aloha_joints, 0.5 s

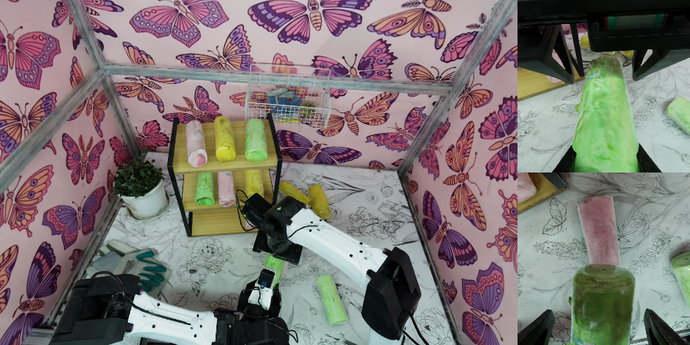R joints 50 107 94 -73 11 64, 261 -48 140, 17 -7 -98, -25 -97 2, 80. L joints -86 91 43 3 -60 -41, 174 -24 130, 89 -27 -37, -29 -96 -1, 40. Camera -102 2 882, 67 3 -75, 7 -100 3
[-1.496, 1.590, 0.749, 0.046, -1.054, -0.708, 0.44, 0.872, 1.867, 1.641, -1.283, 0.189, 1.113, 0.90]

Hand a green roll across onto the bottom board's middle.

[-1.535, 1.571, 0.741, -0.008, -1.100, -0.769, 0.28, 0.889, 1.862, 1.756, -1.392, 0.194, 1.137, 0.90]
